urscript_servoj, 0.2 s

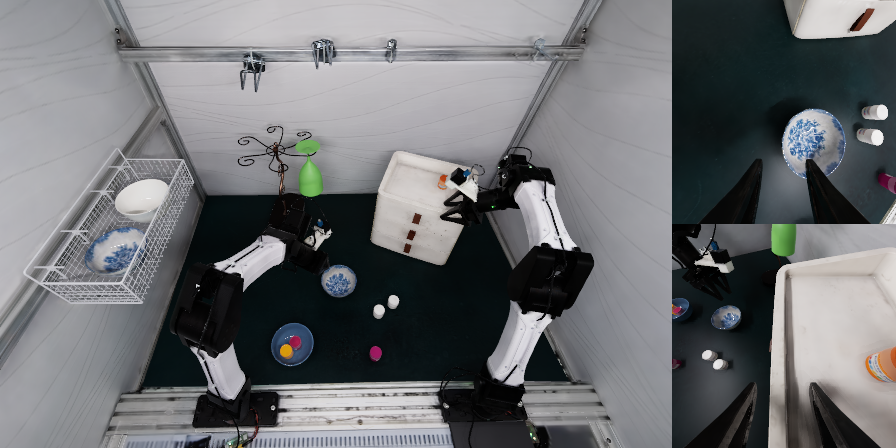R joints -12 117 119 -77 -49 -71, 446 -265 253, 32 70 -64, 91 -41 0, 52. L joints -23 101 71 -33 18 9, 369 102 103, 27 -44 -86, -60 -78 21, 43. Camera -130 65 879, 64 -1 -76, -2 -100 0
servoj([-0.2058, 2.0338, 2.0684, -1.3503, -0.8600, -1.2470]) # right
rq_move(106) # right
servoj([-0.3960, 1.7664, 1.2377, -0.5810, 0.3094, 0.1502]) # left
rq_move(132) # left

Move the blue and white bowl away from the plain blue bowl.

rq_move(107) # right
servoj([-0.4187, 1.7975, 1.2036, -0.5088, 0.2969, 0.1327]) # left
rq_move(131) # left
